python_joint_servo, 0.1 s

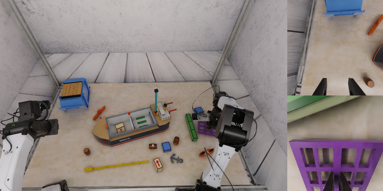R joints -21 118 83 -56 0 -97, 354 -440 20, 1 1 -100, 97 -26 0, 9. L joints 14 62 60 -56 0 8, 263 372 200, 53 13 -84, 12 -99 -8, 33. Camera -136 -49 865, 66 -1 -75, -2 -100 -1
right.servo_j([-0.360, 2.052, 1.454, -0.971, -0.001, -1.684])
right.gripper.move(0.009)
left.servo_j([0.240, 1.076, 1.051, -0.973, -0.001, 0.143])
left.gripper.move(0.033)

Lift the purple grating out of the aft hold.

right.servo_j([-0.370, 2.058, 1.430, -0.945, 0.002, -1.694])
right.gripper.move(0.000)
left.gripper.move(0.034)
